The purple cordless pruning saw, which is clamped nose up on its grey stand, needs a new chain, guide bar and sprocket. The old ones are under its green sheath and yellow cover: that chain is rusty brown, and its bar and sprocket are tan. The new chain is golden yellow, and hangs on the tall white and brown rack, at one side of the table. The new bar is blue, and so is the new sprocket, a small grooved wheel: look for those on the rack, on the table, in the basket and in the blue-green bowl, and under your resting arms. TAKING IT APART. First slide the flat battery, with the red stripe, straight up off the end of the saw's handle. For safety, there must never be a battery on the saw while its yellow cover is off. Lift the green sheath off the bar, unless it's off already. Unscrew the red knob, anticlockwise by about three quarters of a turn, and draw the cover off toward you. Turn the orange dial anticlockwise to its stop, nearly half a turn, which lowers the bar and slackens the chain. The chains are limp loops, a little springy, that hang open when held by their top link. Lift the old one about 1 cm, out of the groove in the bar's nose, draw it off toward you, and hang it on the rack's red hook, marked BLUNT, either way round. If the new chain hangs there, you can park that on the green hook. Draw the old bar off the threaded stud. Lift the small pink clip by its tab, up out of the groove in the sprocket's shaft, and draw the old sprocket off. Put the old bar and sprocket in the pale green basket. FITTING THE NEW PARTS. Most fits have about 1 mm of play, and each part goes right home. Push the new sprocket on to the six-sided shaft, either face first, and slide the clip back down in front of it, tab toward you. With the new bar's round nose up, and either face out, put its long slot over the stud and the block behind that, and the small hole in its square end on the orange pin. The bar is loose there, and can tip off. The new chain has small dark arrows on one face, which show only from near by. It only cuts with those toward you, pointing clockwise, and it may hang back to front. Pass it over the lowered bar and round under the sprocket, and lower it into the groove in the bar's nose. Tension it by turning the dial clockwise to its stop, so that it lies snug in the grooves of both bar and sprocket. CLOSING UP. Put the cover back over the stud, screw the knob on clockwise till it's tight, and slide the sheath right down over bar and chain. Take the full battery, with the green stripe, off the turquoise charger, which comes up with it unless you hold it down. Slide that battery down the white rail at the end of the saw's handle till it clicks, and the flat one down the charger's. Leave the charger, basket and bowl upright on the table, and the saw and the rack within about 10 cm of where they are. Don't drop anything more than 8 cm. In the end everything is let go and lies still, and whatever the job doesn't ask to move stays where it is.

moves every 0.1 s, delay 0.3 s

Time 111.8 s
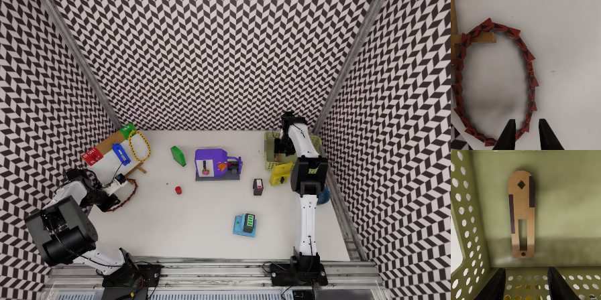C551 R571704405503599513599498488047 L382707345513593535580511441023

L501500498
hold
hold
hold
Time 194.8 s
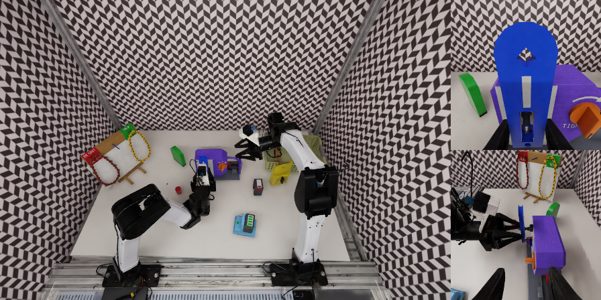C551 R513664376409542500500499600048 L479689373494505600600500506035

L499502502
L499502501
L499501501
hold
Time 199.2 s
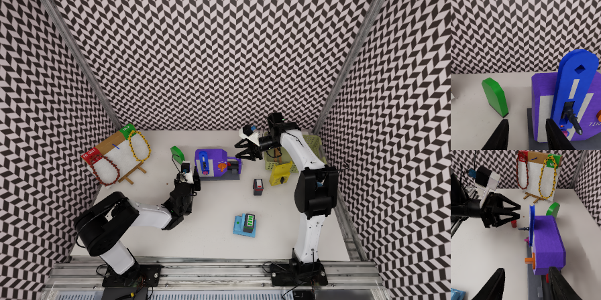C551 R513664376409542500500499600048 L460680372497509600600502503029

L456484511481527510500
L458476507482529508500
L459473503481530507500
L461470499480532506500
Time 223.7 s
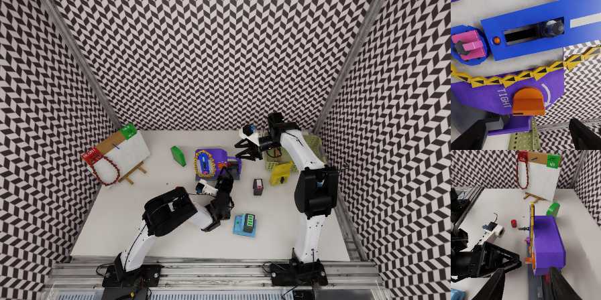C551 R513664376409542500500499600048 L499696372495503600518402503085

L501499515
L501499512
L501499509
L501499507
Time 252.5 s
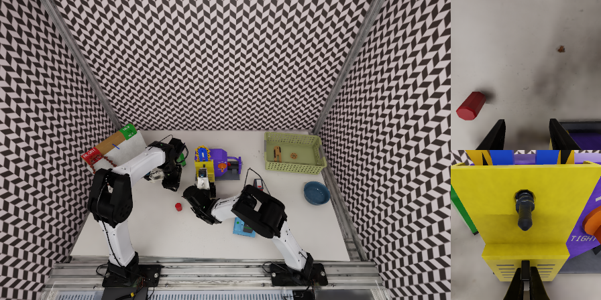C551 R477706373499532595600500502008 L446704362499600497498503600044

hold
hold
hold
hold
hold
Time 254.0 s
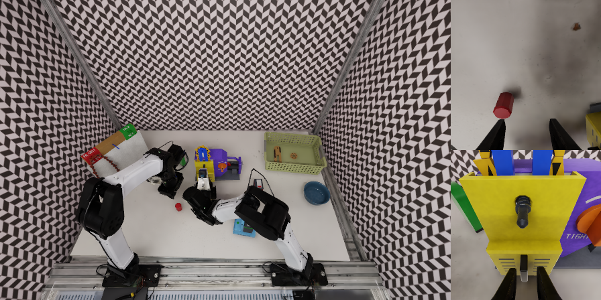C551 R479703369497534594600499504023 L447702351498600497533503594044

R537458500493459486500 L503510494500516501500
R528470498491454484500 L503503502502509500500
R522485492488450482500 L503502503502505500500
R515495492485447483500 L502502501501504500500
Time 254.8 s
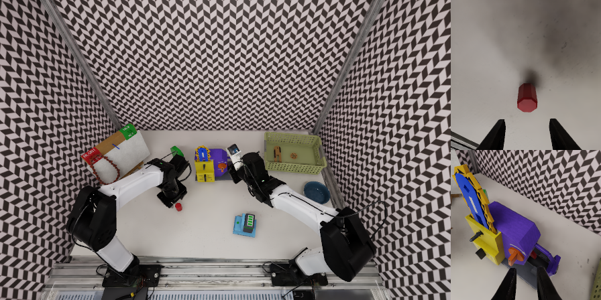C551 R508672373452546575579485559023 L449704342498600498566503575044

R495512488483445505500
R493511480486452510500
R492507475488459514500
R492505470490468514500
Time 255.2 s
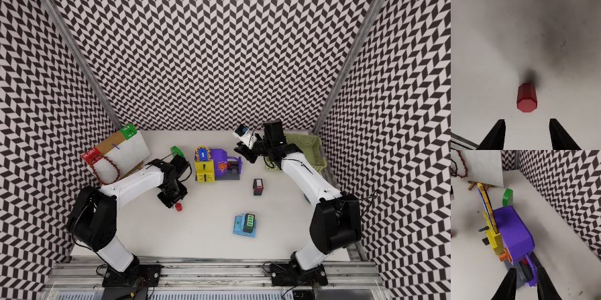C551 R513662382428554544544486589023 L450705342498600498568503573044

R493503473491475513500
R494504477492483510500
R495506482492489508500
R496507485492494506500
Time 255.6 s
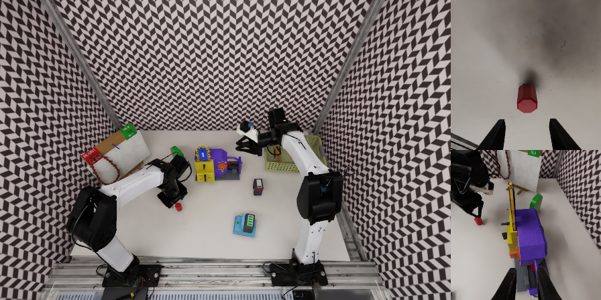C551 R513662381414550513511493599023 L450705342498600498568503573044

R496507490492496504500
R496508493493497504500
R497509494493497503500
R497509495493498503500
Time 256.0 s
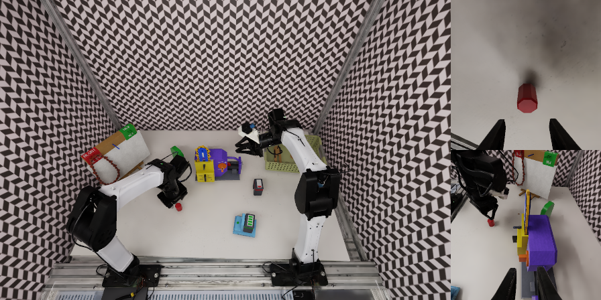C551 R513661378411546504501493600024 L450705342498600498568503573044

R498507497495499502500
R499502498
R499500498
hold
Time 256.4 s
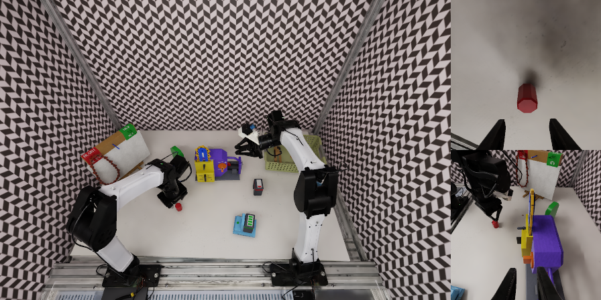C551 R513663377410544500499498600024 L450705342498600498568503573044

R500502499
R500502499
hold
hold
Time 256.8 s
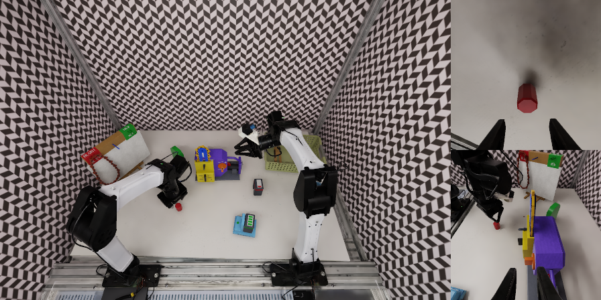C551 R512663377410543499499499600024 L450705342498600498568503573044

hold
hold
hold
L501510500
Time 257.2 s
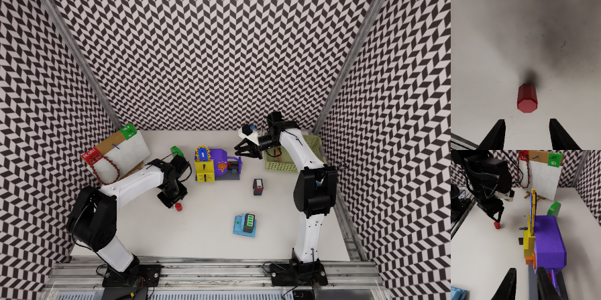C551 R512663376410543499499500600024 L450705342498600498568503573044

L501518499
L501518499
L502516502
L504515504
L503515503
L502514502
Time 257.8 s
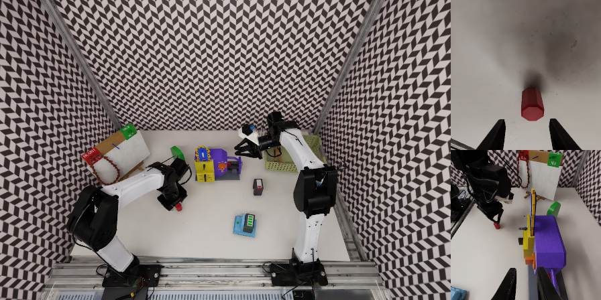C551 R512663376410543499499500600024 L449708340497600498568504573044

L502513502
L503512503
L502513502
L502513501
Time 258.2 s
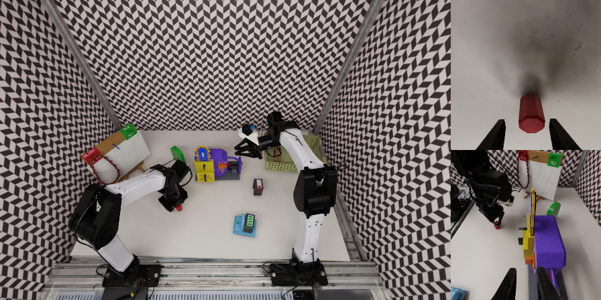C551 R512663377410543499499500600024 L449712341498600498568503573044

L502513501
L502513501
L502510501
L502507501
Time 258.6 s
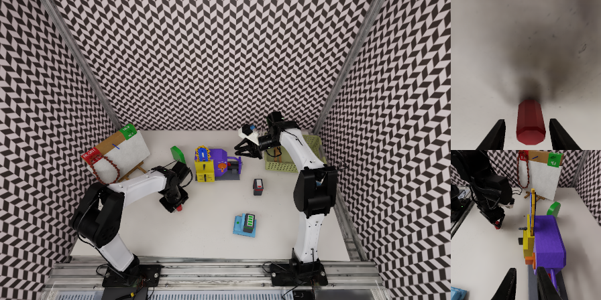C551 R512663377410543499499500600024 L449714341498600499568503573044

L502505501
L501504501
L501504500
L501505500
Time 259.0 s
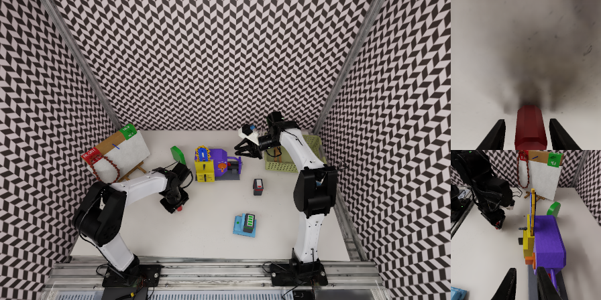C551 R512663377410543499499500600024 L449716341498600499568502573044

L501504500
L501502500
hold
hold
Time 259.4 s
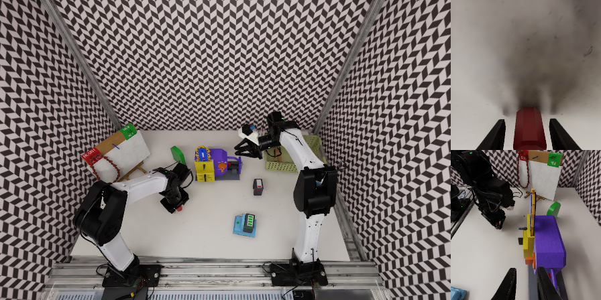C551 R512663377410543499499500600024 L450717341498600498568503573044

hold
L500500500500500500472
L500500500500500500472
L500500500500500500485
L500500500500500500491
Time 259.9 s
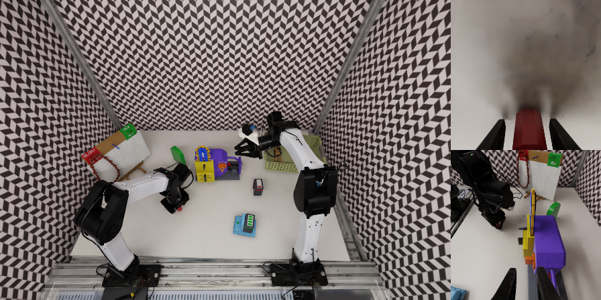C551 R512663376410543499499500600024 L450717341497600498568503573038

L500500500500500500491
L500500500500500500491
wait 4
L503486502502501499490
L506472505505501499490
L520461516521503495490
L533453528537505490490
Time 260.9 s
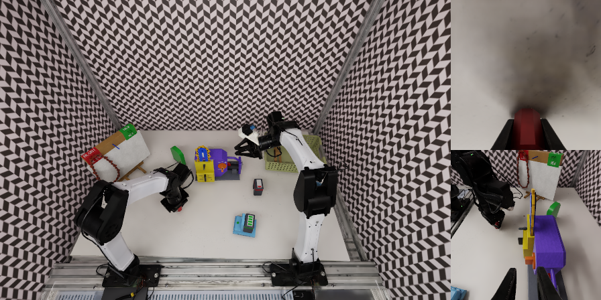C551 R512663376410543499499500600024 L450717341497600498568503573026

L536456533549504487490
L532465535554502486490
L523473537557497488490
L520472539560493488490
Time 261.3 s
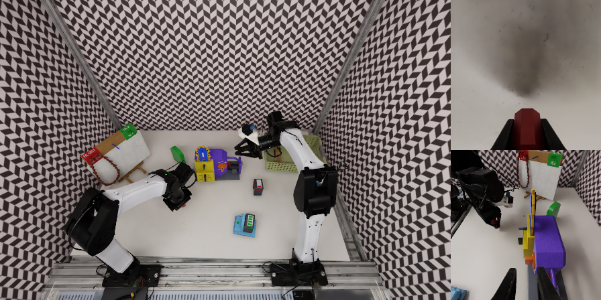C551 R512663376410543499499500600024 L455711343500599511571492570026

L524459544564489490490
L529445547567486491490
L539429552569484493490
L541421551568483496490
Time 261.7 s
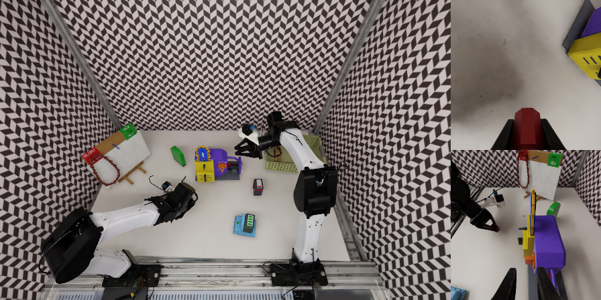C551 R512663376410543499499500600024 L461710345508580559574455551026

L535423550560484496490
L529424548552485496490
L521430538541488494490
L510441524529491493490
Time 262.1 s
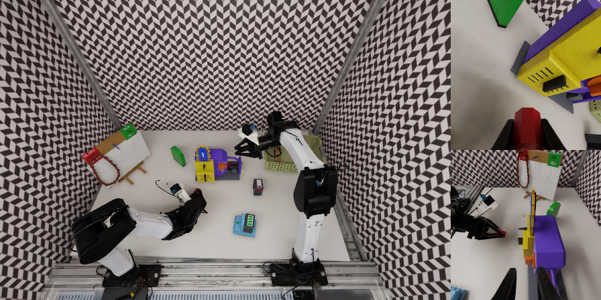C551 R512663376410543499499500600024 L471706353505546589573438528026

L500454510519494493490
L497466504512496494490
L499476503508498495490
L500482503505499497490
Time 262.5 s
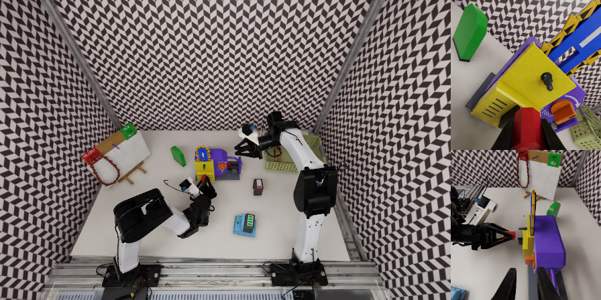C551 R512663376410543499499500600024 L479695364495510599572432510026

L501485503504500497490
L502487503504500497490
L501490502503500497490
L501493501
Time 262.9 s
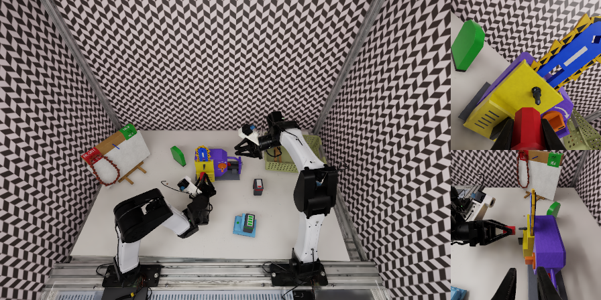C551 R512663376410543499499500600024 L478691365493504600570429508026

L500497501
hold
hold
L500499503
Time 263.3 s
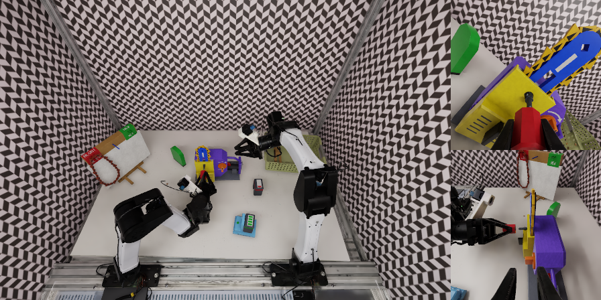C551 R512663376410543499499500600024 L478688365493502600569428506026

L500499505
L501500507
L501501509
L501503510499501501490
L501505510498502502490
L502508509498502503490
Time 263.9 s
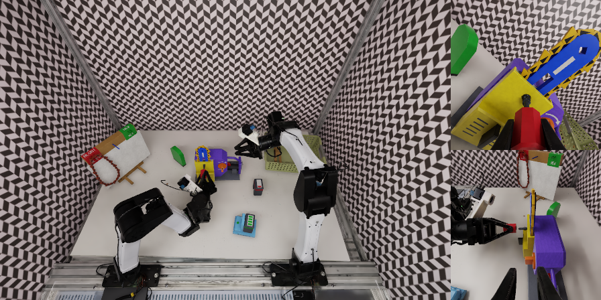C551 R512663376410543499499500600024 L479687366492501600568427506026

L500500500500500500490
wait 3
L500502499
L501504497499501501490
L501506496498502502490
L501508495498503502490
L500508495498502502490
L499508496498502502490
L499506496
L499506496
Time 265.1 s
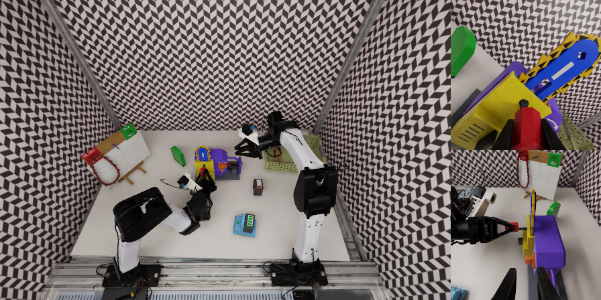C551 R512663376410543499499500600024 L479686367492500600567426505026

L499506497
L500505497
L500504497
L501502498
hold
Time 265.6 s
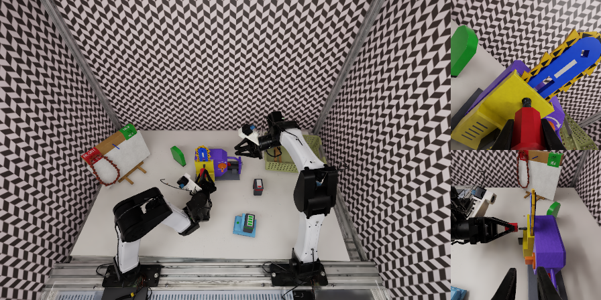C551 R512663376410543499499500600024 L478687367493501600568427506026

hold
hold
hold
hold
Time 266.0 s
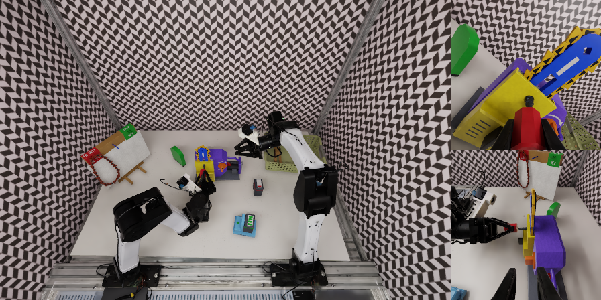C551 R512663376410543499499500600024 L478688367493501600569427506026

hold
hold
hold
hold
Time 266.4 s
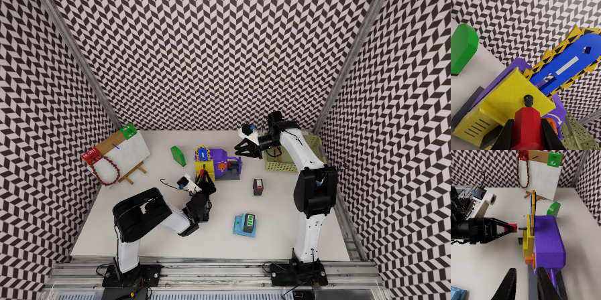C551 R512663376410543499499500600024 L478688366494502600568427506026

L500500503
L500500506
L501500509
L501500511
L503500513
L502501514500500500490
L500503512
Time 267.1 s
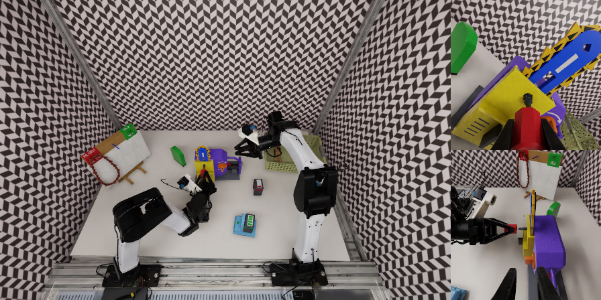C551 R512663376410543499499500600024 L479688367495502600569427505026

L500504509
L501503507
L501503507
L501503506
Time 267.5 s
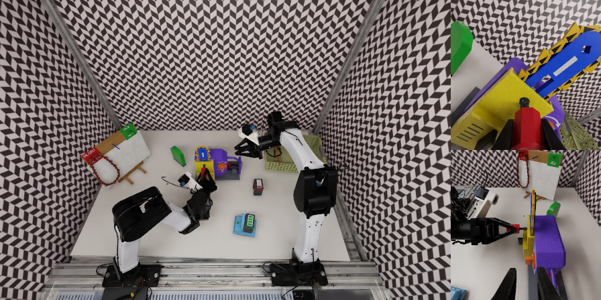C551 R512663376410543499499500600024 L479687368495502600569427505026

L501503506
L501503505
L501503503
L500502501
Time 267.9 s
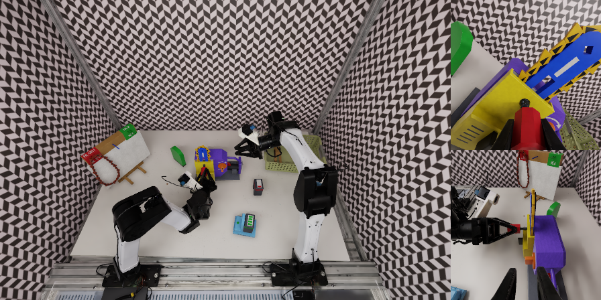C551 R512663376410543499499500600024 L479687369495502600569427505026

hold
hold
hold
L500500503
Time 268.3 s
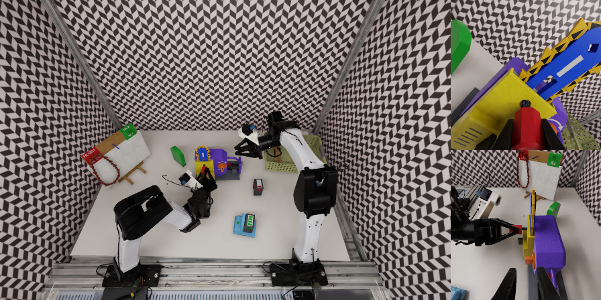C551 R512663376410543499499500600024 L479688370495502600569428505026

L499500505
L499500507
L498500508
L498501508
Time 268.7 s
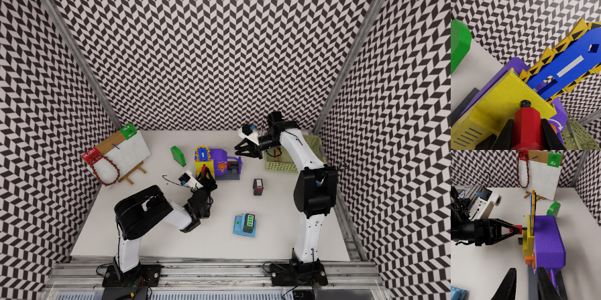C551 R512663376410543499499500600024 L479688371495502600568427505026

L498501510
L498501510
L498501510
L498501510
L498501509
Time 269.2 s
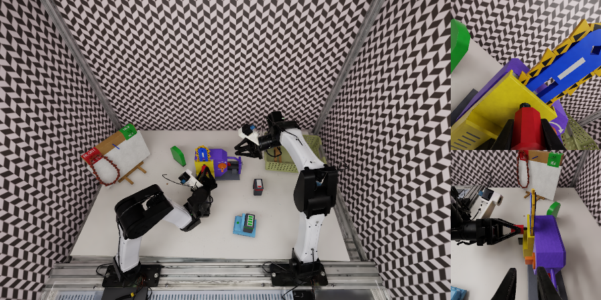C551 R512663376410543499499500600024 L479688371495501600568427504026

L498501509
L498500510
L498501509
L498501509
L497501507
L496501504
L495502502
L493502499
L493502499
L493502500
L494502503
L495502505
L495501508
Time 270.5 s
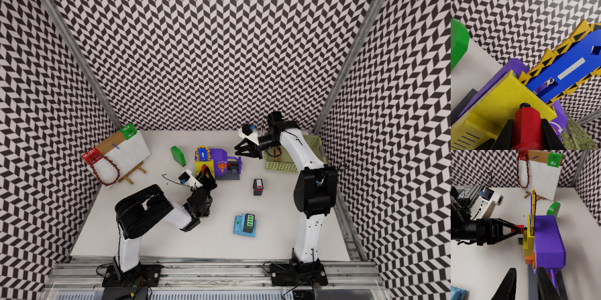C551 R512663376410543499499500600024 L479688371496501600568427504026

L496501511
L496501510
L496501510
L496501510
L496501510
L496501510
L496501510
L496501510
L496501510
L496502507
L495502505
L494502502
L494502500
L493502500
L493502500
L494502503
L495502506
L495501509
L496501511
L496501511
L496501511
L496501511
L496502510
L496502510
L496502510
L496502510
L496502510
L496501508
L497501506
L497501504
L497501502
L497501500
L497501498
L497501499
L497500499
L497500499
L497500499
L497500499
L497500499
L497500499
L497501499
L497500499
L497500499
L498500500
hold
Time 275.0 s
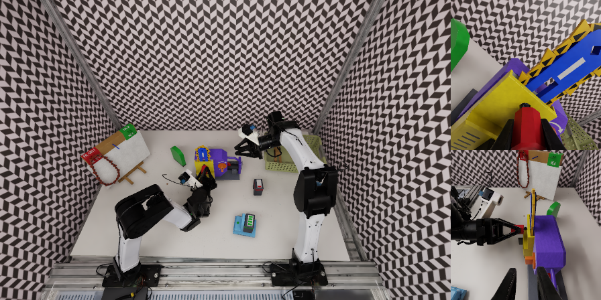C551 R512663376410543499499500600024 L479688371496501600568427504026

hold
hold
L499499503
L499499506
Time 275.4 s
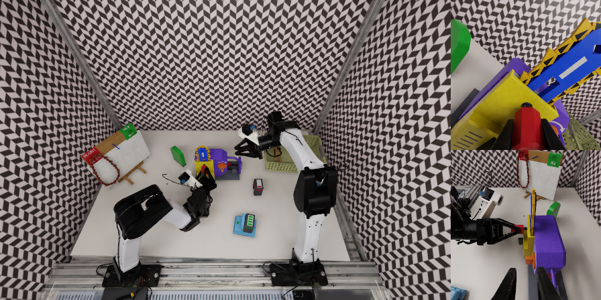C551 R512663376410543499499500600024 L479688371496502600569428505026

L499499508
L499500511
L499499511
L499500510
L499499510
L499499510
L499499510
L499499510
L499499510
L499499510
L498499508
L497499505
L496498502
L495498500
L495498500
L497498500
L498499502
L499500504
L499500506
L500500508
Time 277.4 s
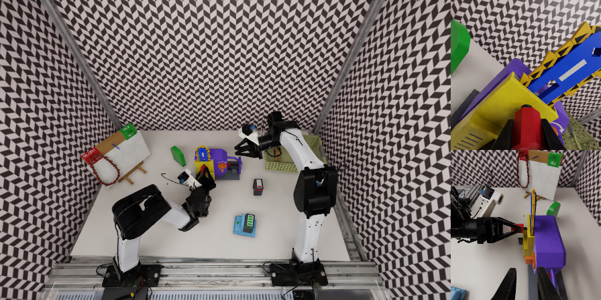C551 R512663376410543499499500600024 L478688371497502600569428504026

L500500509
L500500510
L500500509
L500500509
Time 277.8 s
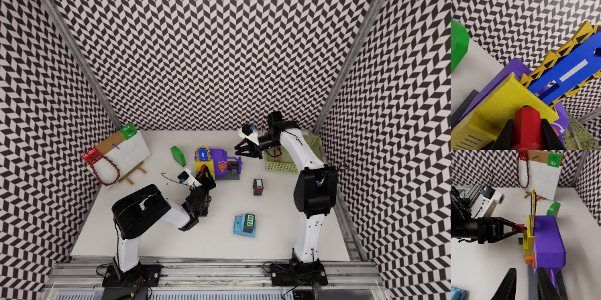C551 R512663376410543499499500600024 L478688372497502600569428504026

L500500509
L500500509
L500500509
L500500509
L500500509
L500500509
L500500509
L501501509501497499490
L501501509
L501501509
L501501509
L500500509
L501501509
L501501509
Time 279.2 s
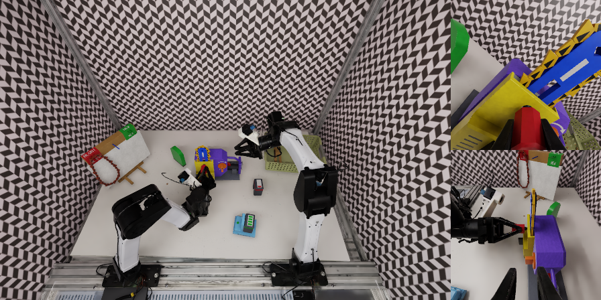C551 R512663376410543499499500600024 L479688372497502600569428504026

L501501509
L501500509
L501501507
L501501505
L501500503
L501501501
L501501499
L501501497
L501501497
L499501498501497499490
L498501499501497499490
L498501499501497499490
L498501499501497499490
L498501499501497499490
L499501499500497500490
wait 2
L499502501
L500502501
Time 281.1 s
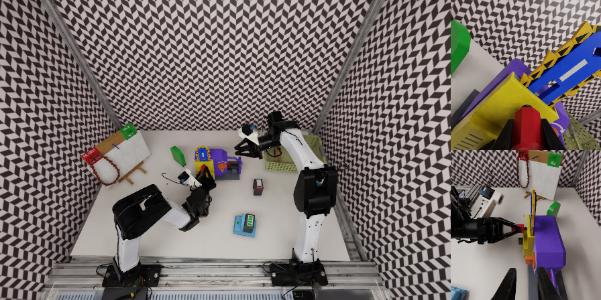C551 R512663376410543499499500600024 L478688371496502600569428505026

L500503501
L501503500
L501503501
L501502500
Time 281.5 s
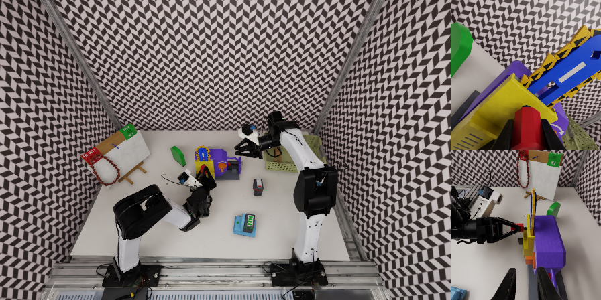C551 R512663376410543499499500600024 L478687371494501600568427505026

L501502500
L501502500
L501502500
L501502500
L502502500
L501502500
L501502500
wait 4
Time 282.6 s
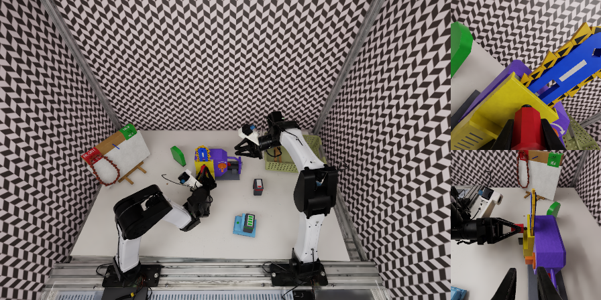C551 R512663376410543499499500600024 L479688371494502600569427506026

hold
L500500502
L500500504
L501500506
L501500507
L501500509
L501500509
L501500509
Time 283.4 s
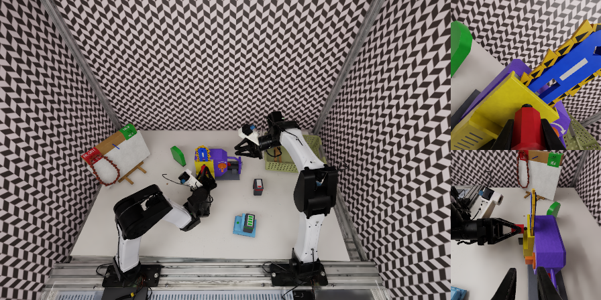C551 R512663376410543499499500600024 L479688372494502600569428506026

L500500509
L500500509
L500500509
L500500509
L500500509
L500500509
L500500509
L501501506
L502502504
L503502502
L504503500501501499490
L504503500
L504503500
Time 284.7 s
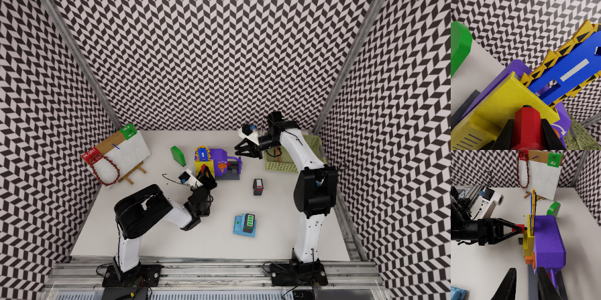C551 R512663376410543499499500600024 L479688372493502600569428506026

L503503503
L502502506
L502502508
L501501510
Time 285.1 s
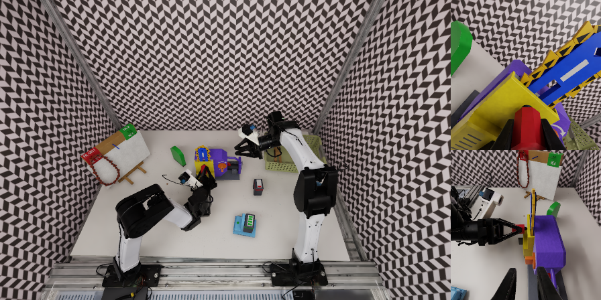C551 R512663376410543499499500600024 L479688372493501600568427506026

L501501510
L502501510
L502501510
L502501510
L502501509
L501501510
L502501510
L502501510
L502502507
L503502505
L503503502
L504503500
L504503500
L503503500
L503503503
L502502506
L502502508
L501501510
L501501510
L502501510
L502501510
L502501510
L502501510
L502501510
L502501510
L501501510
L501501508
L501501505
L501501503
L501501501
L501501499
L501501497
L500501498
L500501498
hold
L501501498
L501501498
L500501498
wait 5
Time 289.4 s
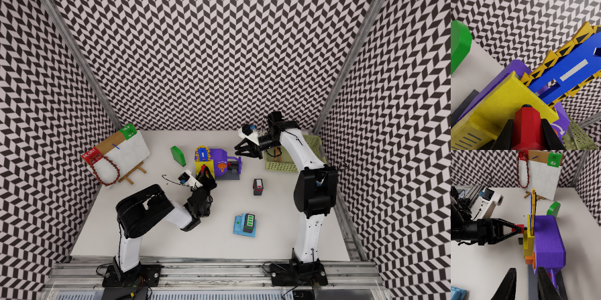C551 R512663376410543499499500600024 L479688372494501600568426505026

hold
hold
L500500502
L500500504
